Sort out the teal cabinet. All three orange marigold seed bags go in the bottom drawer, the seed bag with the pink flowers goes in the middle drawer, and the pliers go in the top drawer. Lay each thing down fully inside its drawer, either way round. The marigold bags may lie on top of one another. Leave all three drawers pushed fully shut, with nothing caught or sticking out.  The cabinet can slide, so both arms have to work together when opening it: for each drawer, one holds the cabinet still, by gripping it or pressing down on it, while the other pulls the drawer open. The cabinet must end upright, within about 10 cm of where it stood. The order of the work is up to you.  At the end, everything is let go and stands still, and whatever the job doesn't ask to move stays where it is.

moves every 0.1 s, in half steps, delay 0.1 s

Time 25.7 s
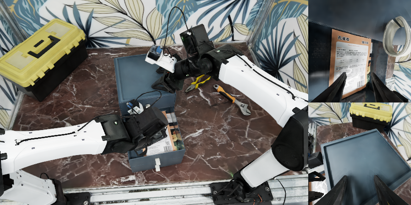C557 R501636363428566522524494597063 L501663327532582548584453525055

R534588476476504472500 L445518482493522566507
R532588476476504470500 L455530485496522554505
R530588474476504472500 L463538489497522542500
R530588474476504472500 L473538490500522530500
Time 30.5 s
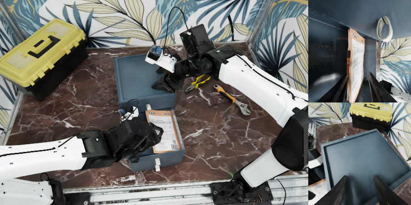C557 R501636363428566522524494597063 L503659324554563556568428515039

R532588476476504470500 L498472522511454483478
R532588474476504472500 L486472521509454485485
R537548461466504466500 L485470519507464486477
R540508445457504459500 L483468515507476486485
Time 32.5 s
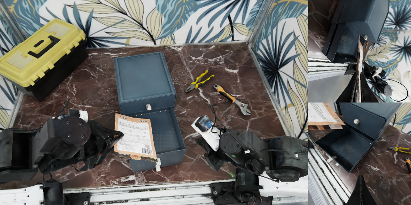C557 R532650313446564555566493574000 L478627307559562552543422545006

R527510492524552536500 L504514500499500508495
R517512485525542540500 L500510500
R506512474525532548500 L500508500
R497514462521524550500 L500510500
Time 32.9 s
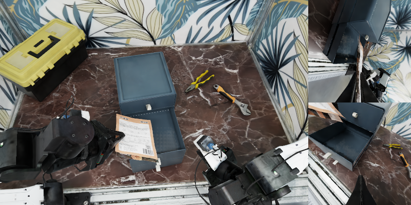C557 R534656307452555568575485565000 L479628307558563552545422545006

R490508465509518549500 L500508500
R486502473497514546500 L500506500
R491492489489512541500 L498504500
R496486504488510533500
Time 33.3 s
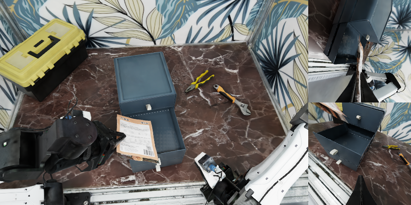C557 R532660300451544575579487560000 L479629307557564551546423545006

R498486504492504524500
R498488504497502518500
R498488504497500514500
R500490506499502512500
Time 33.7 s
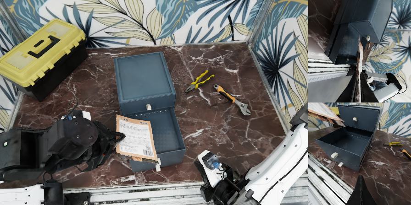C557 R532660300450543575582495557000 L479630307556565552547424545006

R500490504499500510500
R500494502
R502496502
hold
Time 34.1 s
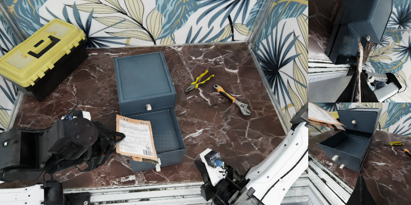C557 R532659301448541575582500557000 L479630307556565552547424545006

hold
hold
hold
hold
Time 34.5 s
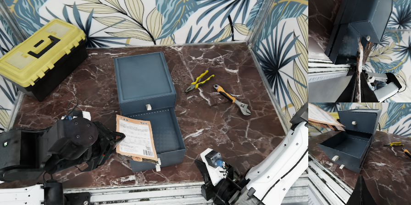C557 R532658301448540575582500557000 L479630307556565552547424545006

R453506487495494516500
R404510475492486531500
R381504478495484540500
R373486479501480540500
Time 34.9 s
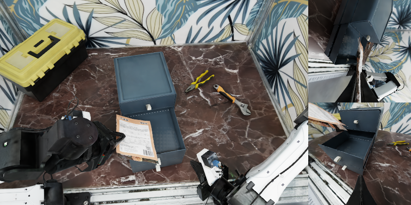C557 R527661301444539573581506558000 L479630307556565552547424545006

R394478501510480527500
R418474526517482515500
R433470541515484511500
R435468542513480509500
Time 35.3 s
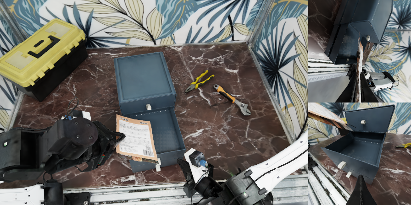C557 R519664305441532574579507561000 L479630307556565552547424545006

R428458555513474511500
R427450575513472515500
R429450595513472515500
R427448597513470515500
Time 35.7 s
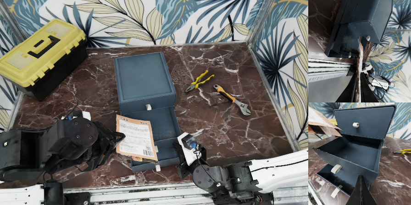C557 R516665320444531577581502558000 L479630307556565552547424545006

R427454591513468513500
R428452589511468515500
R429444571511472519500
R436436558513476521500
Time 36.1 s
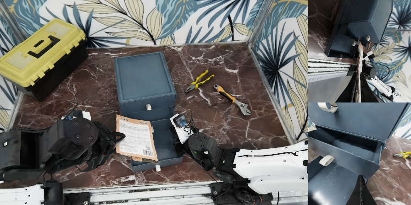C557 R515672338447540575581496559000 L479630307556565552547424545006

R441438546515478521500
R447440546515480521500
R455442539513484521500
R460444523513486519500
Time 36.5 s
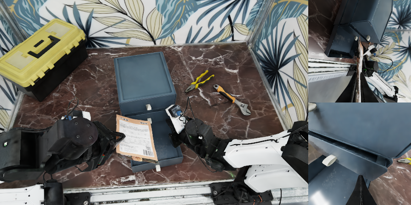C557 R511673345444542572578497562000 L479630307556565552547424545006

R463442511515488519500
R465444512515490519500
R512466469500488502500 L543520511499500486495
R561486428487488483500 L587540522496500474495
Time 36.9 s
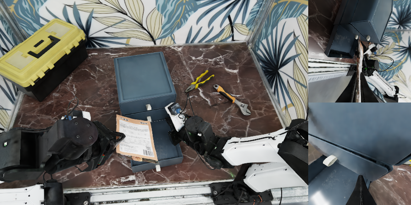C557 R511672345444542571578497563000 L479630307557564552546423545006

R555458428483478483514 L602586527492500477495
R530450446479470482508 L600614527487500485495
R504448470475466480509 L572612531489500487495
R495434480475462482500 L552598536495500484495
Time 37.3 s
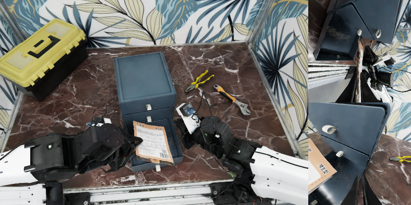C557 R520663338443547567575497566010 L491646310558566549545425549006

R503408462462450475514 L535586539499500482495
R514388443446438468511 L531586538503502484495
R492370467454432471518 L527572544513506491495
R471376490464430477513 L525552550522508496495
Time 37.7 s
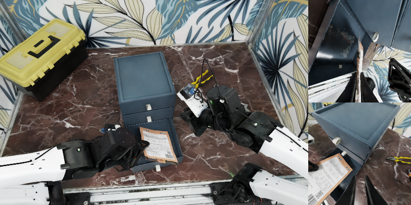C557 R523646339444566550565499576025 L495663316557566548542426552006

R425422539481432487520 L524530556534510498495
R392444585498434496514 L522522558540510501495
R383470596500438500520 L517516547538500505507
R385480598500442500513 L513506539535488509500
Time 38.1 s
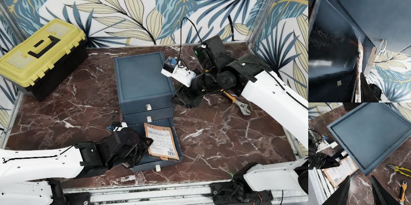C557 R514635349446580524544503590051 L498671323558561553545421542006

R408492576507456511506 L512504527529494512514
R432500553517472519500 L511508517523504516508
R465508520515482521500 L513510515517514517515
R475514510511488519500 L517508513515520517509
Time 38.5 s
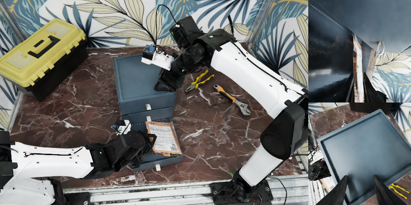C557 R503637361444581516529501596060 L500673326554558561549419533018

R489542507511488517500 L518514507511522521516
R500570506511490515500 L516522499508524527510
R506578494502490506500 L512528497504524532514
R511584485489492491500 L506536494501524536510
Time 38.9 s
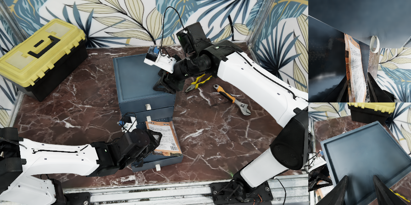C557 R502636361434572522527495596060 L503673327555559559558422524036

R511586485481492483500 L495544490497522540509
R515586487479494480500 L485552489493518544500
R515586489479494480500 L477556486491516545505
R515586487479494480500 L475556488489514545500
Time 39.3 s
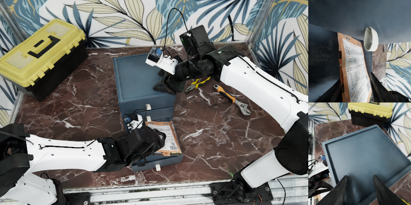C557 R502636361432569523527494596060 L505676327550567555571432518047

R513586487479494480500 L469552486489512545500
R513586487479494480500 L463550487489508545500
R513586487479494480500 L461546487489506545500
R513586487479494480500 L457544491489504545500
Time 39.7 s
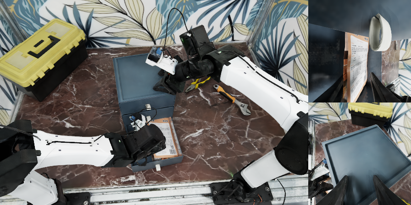C557 R502636361431569523527494596060 L503680326540577550582446517049

R513586487479494480500 L453538491491502545500
R515586487479494480500 L447532488491502545500
R515586487479494480500 L445528486493500546500
R515586487479494480500 L445526484493500546500
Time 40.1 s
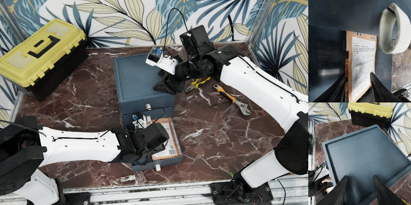C557 R502636361431569523527494596060 L500682326528584547590460519049

R513586487479494480500 L429490477494500550500
R513586487479494480500 L414452470496498554500
R513586487479494480500 L429420481509496547500
R515586487479494480500 L448402494519494537500
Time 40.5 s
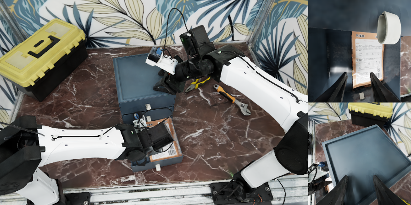C557 R502636361431569523527494596060 L496678323513588545596477518049

R515586487479494480500 L471424520540490533500
R513586487479494480500 L483450539554488532500
R513586487481494481500 L483478545563486541500
R513586487479494480500 L483492549567486547500
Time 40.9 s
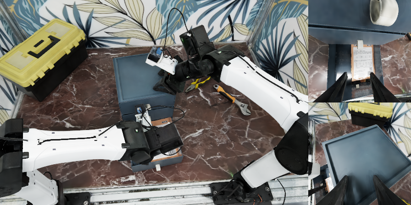C557 R502636361431569523527494596060 L497665325505579561597481516049

R515586487479494480500 L483490549569486549494
R515586489479494480500 L482480551571486547494
R515586487481494481500 L483482537550490534500
R513586487479494478500 L482488523531494522500
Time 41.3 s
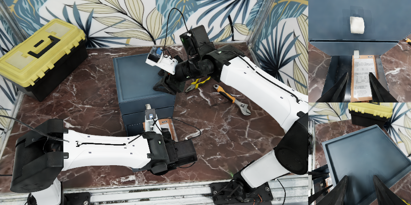C557 R502636361431569523527495596060 L499665330488558581598495518044

R513586487481494479500 L481490511515496513500
R515586489481494479500 L481494507509498513500
R515586489481494479500 L484498503507498513500
R515586489481494479500 L484500503505498512500
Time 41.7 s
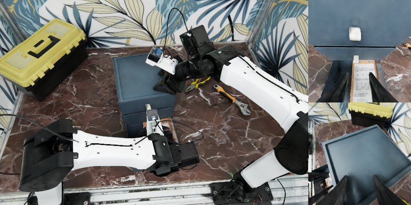C557 R502636361431569523527495596060 L499664332485551585598496519044

R515586489481494479500 L484500503505498512500
R515586489481494479500 L484502503503498512500
R515586489481494479500 L484504501503500512500
R515586489481494479500 L488506501501500510500
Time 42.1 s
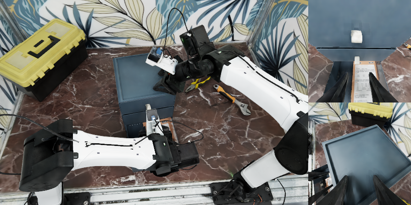C557 R502636361431569523527495596060 L498663332484550585598498520044

R515586489481494479500 L492506501502500506500
R515586489481494479500 L494506500
R515586489481494479500 L496506500
R515586489481494479500 L496504500
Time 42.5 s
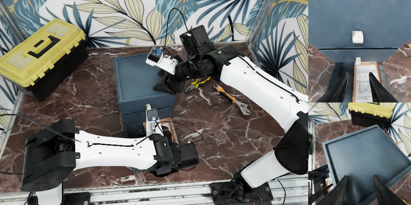C557 R502636361431569523527495596060 L497663333483548586598500520044

R515586489481494479500 L496504500
R515586489481494479500 L498504500
R515586489481494479500
R515586489481494479500
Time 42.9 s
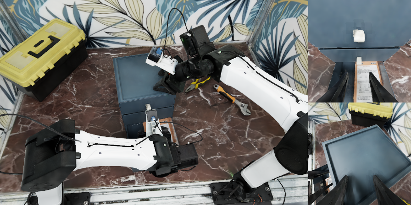C557 R502636361431569523527495596060 L496664332482548586598501520044

R515586489481494479500
R515586489481494479500 L506502523500500494500
R515586489481494479500 L511504547503500490500
R515586489481494479500 L510504561503500490500
R515586489481494479500 L503502570503500490500
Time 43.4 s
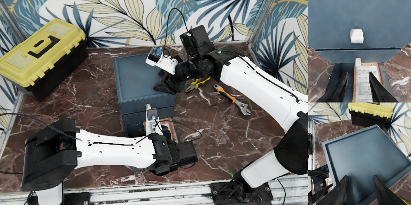C557 R502636361431569523527495596060 L496665335482548586598500520044

R515586489481494479500 L501500544500502496500
R515586489481494479500 L497498520496502502500
R515586489481494479500 L504494504496504500488
R515586489481494479500 L504492500496502498488
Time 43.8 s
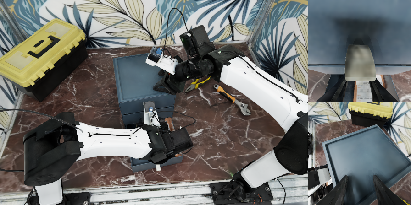C557 R502636361431569523527495596060 L494666342480547586598502522042

R515586489481494479500 L506492498496502496493
R515586489481494479500 L506492500496502494500
R515586489481494479500 L506492500496502494500
R515586487481494479500 L508492501496502494500
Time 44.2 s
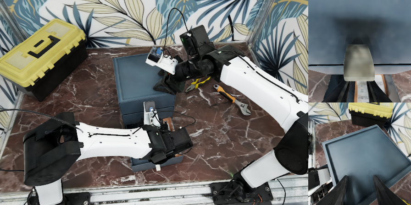C557 R502636361431569523527495596060 L494666342480547586598503521032

R515586489481494479500 L508492499498502494468
R515586489481494479500 L508490501498500494468
R515586489481494479500 L506490500500500494487
R515586489479496478500 L504490500500500494488
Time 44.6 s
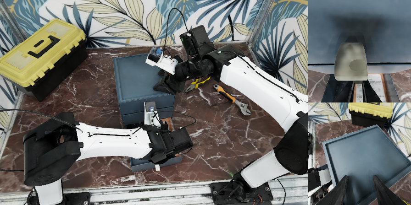C557 R502636361431569523526495596060 L494667342481548586598503520012

R515586489479496478500 L504490500500500494488
R515586489479496478500 L504490500500500494488
R515586489479496478500 L490492449490496505490
R515586489479496478500 L477492396479492515490
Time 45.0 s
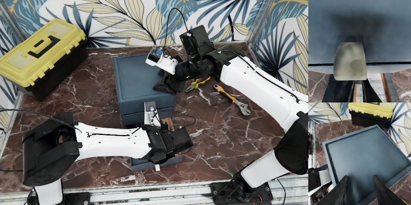C557 R502636361431569523526495596060 L494667341481550585598504520013

R515586489481496479500 L486490363477490510490
R517586489481496479500 L494488357481490507490
R519586489482496477500 L503488366486488503490
R521586489482496477500 L507488370488488501490
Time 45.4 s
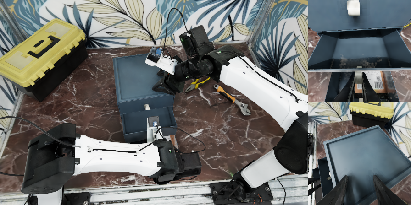C557 R501636360430568522525495597060 L498667321482562576598506518012

R521586489482498477500 L512488391496490500490
R521586489482498477500 L514488409504492496490
R519586489482498477500 L515490451508494495490
R519586489482498477500 L519492481509494491490
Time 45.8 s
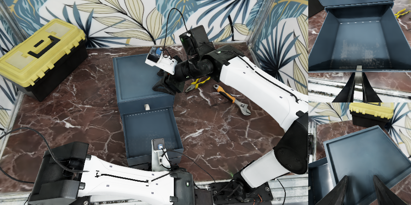C557 R501636360430568522525495597060 L501667302482568571598506519012

R521586493482498477500 L514492497509496491532
R521586493482498477500 L514492497509496491532
R521586493482498477500 L510494499508498495525
R519586493484498477500 L500502502508500503500
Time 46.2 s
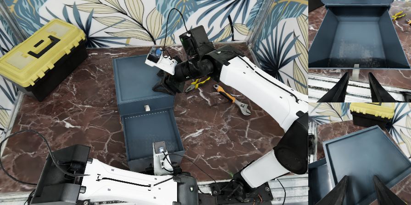C557 R501636360430569521525496597060 L504666301485568571598500521042

R519586493484498477500 L494504504508502507500
R521586493482498477500 L494504504508502507500
R521586493482498477500 L494504504507502509500
R521586493484498477500 L487460507497512512500
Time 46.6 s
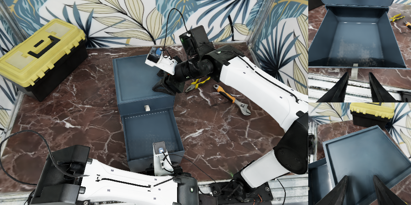C557 R501636360430569521525496597060 L505665301486568572598498522043

R519586493482498477500 L479416511489522517500
R519586493482498477500 L483396539485520509500
R521586493482498477500 L488392563484516499500
R521586493484498477500 L483432603488504499500
